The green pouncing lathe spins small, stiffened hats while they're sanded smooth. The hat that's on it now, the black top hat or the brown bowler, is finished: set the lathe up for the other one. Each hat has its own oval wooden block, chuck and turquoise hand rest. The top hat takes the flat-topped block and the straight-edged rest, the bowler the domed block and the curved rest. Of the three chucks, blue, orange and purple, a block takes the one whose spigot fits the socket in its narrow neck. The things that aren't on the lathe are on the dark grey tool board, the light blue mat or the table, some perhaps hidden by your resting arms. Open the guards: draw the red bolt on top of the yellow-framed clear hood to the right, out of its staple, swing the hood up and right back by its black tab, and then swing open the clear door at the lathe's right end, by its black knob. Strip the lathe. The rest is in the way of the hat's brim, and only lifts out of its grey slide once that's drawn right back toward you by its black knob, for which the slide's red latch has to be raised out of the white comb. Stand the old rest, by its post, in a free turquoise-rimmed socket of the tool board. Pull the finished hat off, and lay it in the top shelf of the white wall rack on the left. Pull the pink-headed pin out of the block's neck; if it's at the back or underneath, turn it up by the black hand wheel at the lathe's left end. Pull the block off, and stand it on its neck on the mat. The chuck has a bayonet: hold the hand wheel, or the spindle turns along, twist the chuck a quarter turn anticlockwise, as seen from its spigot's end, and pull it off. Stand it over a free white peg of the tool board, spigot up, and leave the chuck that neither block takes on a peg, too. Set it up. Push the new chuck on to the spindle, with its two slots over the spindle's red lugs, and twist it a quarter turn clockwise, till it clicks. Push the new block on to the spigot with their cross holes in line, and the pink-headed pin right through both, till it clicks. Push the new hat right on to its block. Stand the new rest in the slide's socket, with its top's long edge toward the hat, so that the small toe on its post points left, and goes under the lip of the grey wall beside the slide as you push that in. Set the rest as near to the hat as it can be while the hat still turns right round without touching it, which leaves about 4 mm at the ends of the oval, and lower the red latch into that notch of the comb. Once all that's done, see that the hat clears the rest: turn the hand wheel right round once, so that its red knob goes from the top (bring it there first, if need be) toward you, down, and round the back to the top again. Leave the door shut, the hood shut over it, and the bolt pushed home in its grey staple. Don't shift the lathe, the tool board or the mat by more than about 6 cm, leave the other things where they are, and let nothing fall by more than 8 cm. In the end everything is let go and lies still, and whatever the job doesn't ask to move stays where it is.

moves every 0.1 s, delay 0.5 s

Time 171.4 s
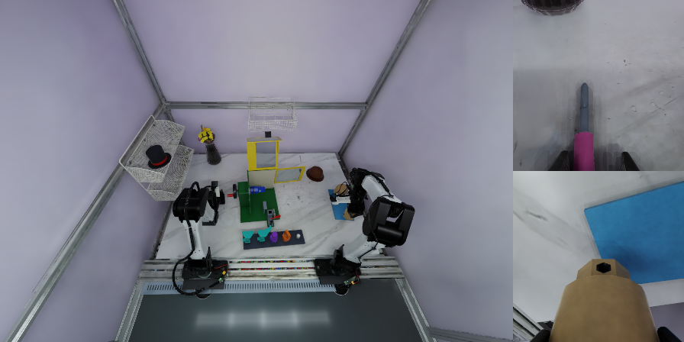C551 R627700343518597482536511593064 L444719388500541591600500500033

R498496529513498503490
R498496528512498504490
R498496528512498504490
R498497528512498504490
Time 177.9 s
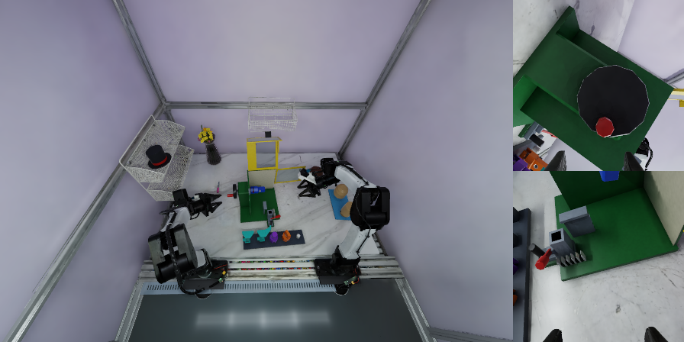C551 R555686365420559493508523597050 L457687355577534554497418557037

R470492511504499521500 L501497499
R472492511504499520500
R474490511504499519500
R476490511504498518500
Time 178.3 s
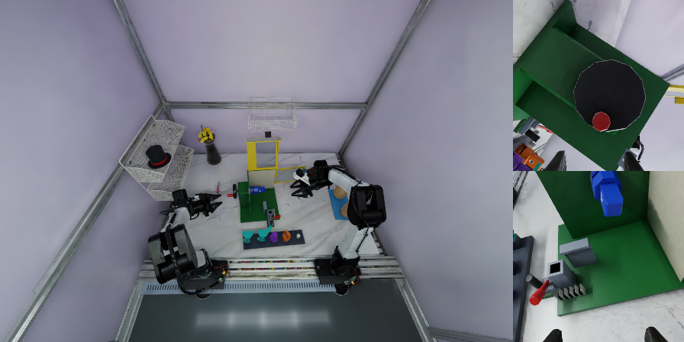C551 R545687367412546493504523597050 L458686354578532554495418557037

R477490510505498517500
R477490510505497517500
R478490509505497517500
R478489509506497517500
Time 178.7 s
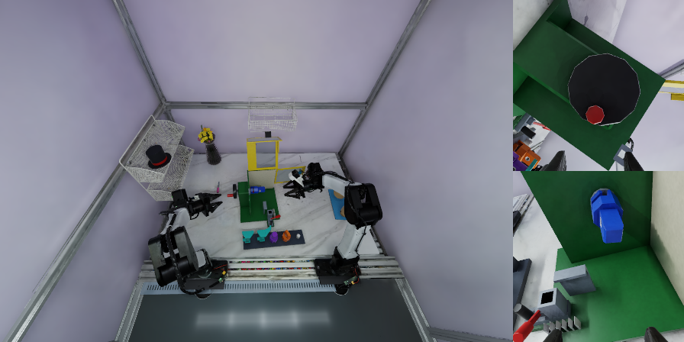C551 R537690368406533494501523597050 L458685354578531554494418557037

R480488508506497516500
R482485507507497514500
R485482507508497513500
R491481504509497510500
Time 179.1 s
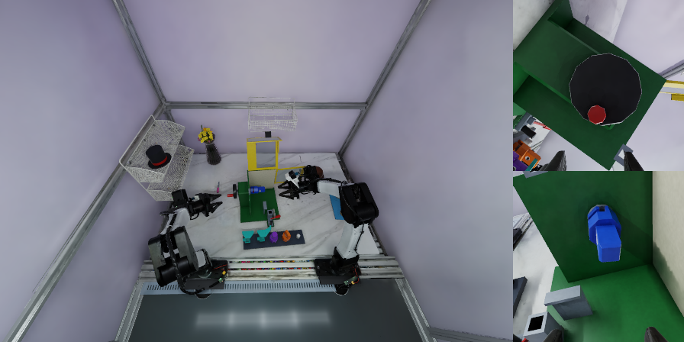C551 R530692370403522494499524597050 L458685354578531554493418557037

R492483502508497509500
R493486500507496508500
R491491500506496508500
R491493499506497507500
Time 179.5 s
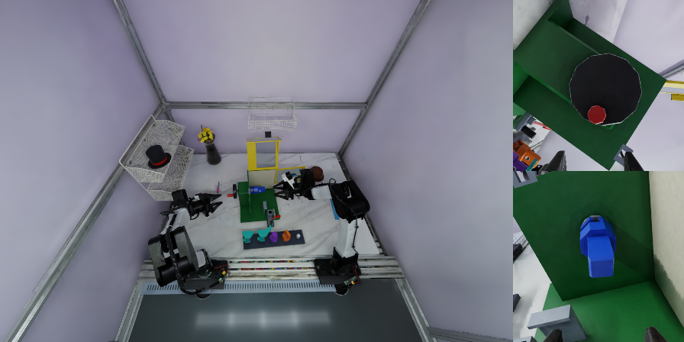C551 R525694372401512494497524597050 L458685354578531554493418557037

R492491500507497506500
R495487500507498505500
R498486501507498504500
R499488502507499503500
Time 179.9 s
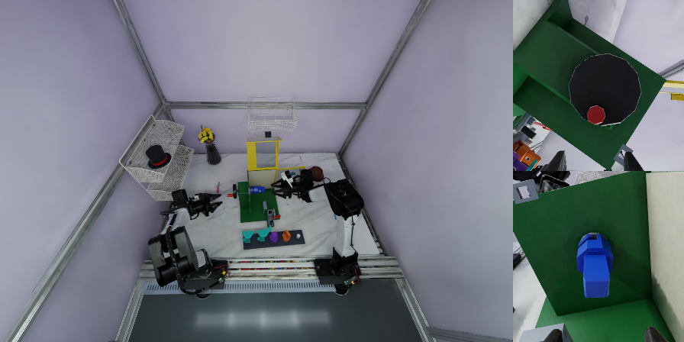C551 R522693373400505493495522597050 L458685354578531554494418557037

R499490502506499503500
R499492502506499502500
R499493501505499502500
R500495501504499501500
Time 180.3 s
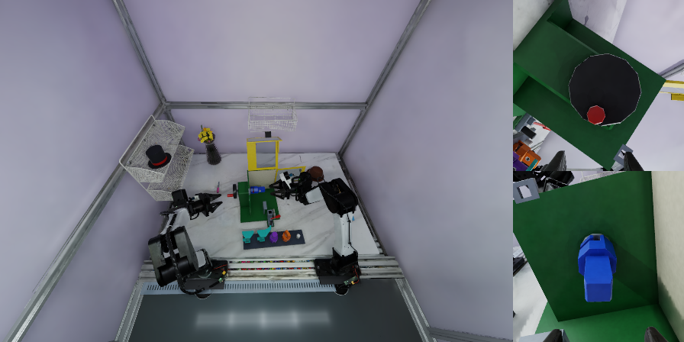C551 R520693373400502492493522597050 L458685354578531554494418557037

R500497500
hold
hold
hold
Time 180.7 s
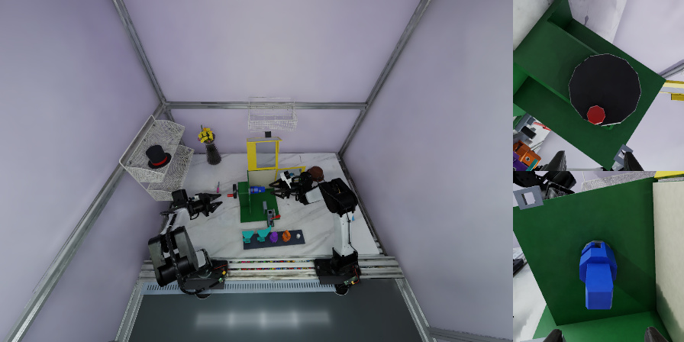C551 R520691373400501492492518598050 L458685354578531554494418557037

L509503506
L518506512500500501500
L525508517
L526506523
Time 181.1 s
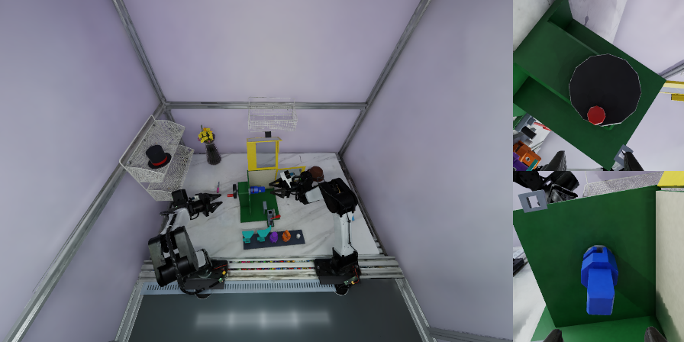C551 R520690373400500491491516598050 L458685354578531554494418557037

L518504524502498501500
L512501522502497501500
L505498516503497501500
L502496510503497501500
L500497506502498501500
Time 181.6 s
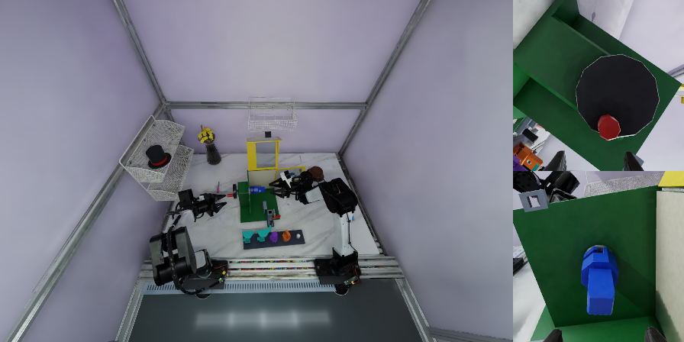C551 R520690373400500491491515598050 L465689356579533551496419559037

L501498504
L502498503
L502498503
L501498502
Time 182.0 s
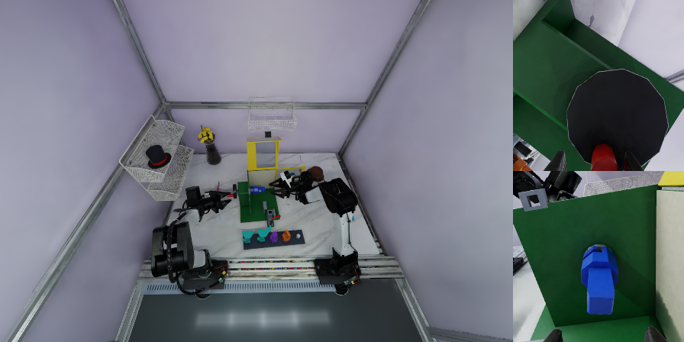C551 R520691373400500491491516598050 L468690360578533553495419558037

L500498502
L500499501501500500471
L501499501501500500471
L501499501500500500484
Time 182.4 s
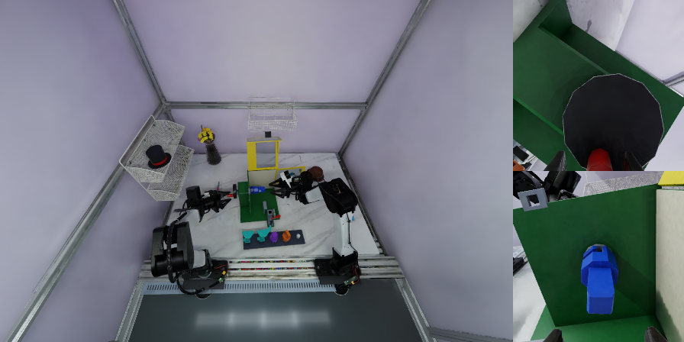C551 R520691373400500491491516598050 L468690361577533554495418558037

L501500500500500500493
L500499501500500500493
L500499500500500500493
L501499500
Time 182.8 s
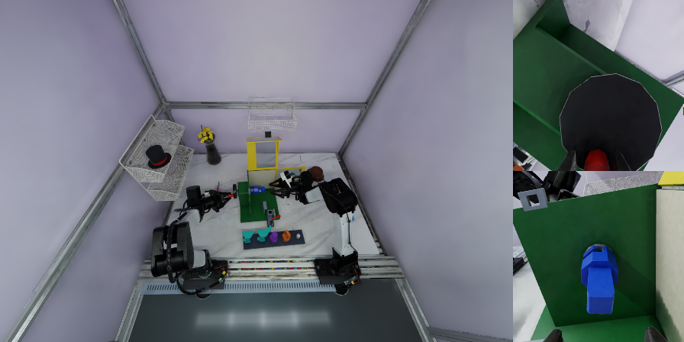C551 R520691373400500491491516598050 L468689361577533554495418557016

L501500500
L501500500
hold
L501495499502500500490
L501490497
L500486499504500500490
L500482502505501500490
L500482505505501500490
L500480509506501500490
